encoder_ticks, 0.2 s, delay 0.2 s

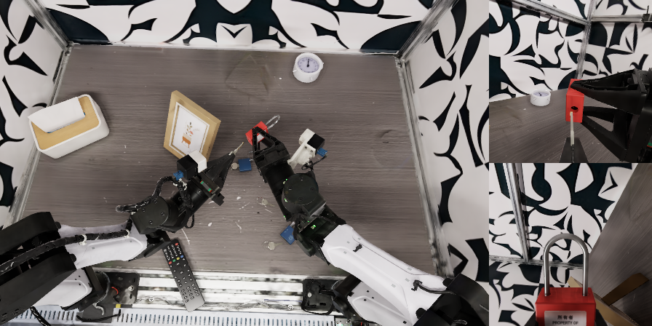R joints 40 75 28 42 16 82, 331 -79 213, 90 42 -10, -2 -19 -98, 38. L joints -53 96 26 80 -12 -9, 280 -15 204, 74 -66 13, -67 -72 18, 2. Camera 66 -47 777, 34 0 -94, 3 -100 1
2507,2905,2361,2520,2227,2979,38,1451,3139,2340,2959,1912,1951,2

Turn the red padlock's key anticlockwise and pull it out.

2507,2903,2361,2517,2227,2979,0,1431,3054,2296,2859,1882,1948,0
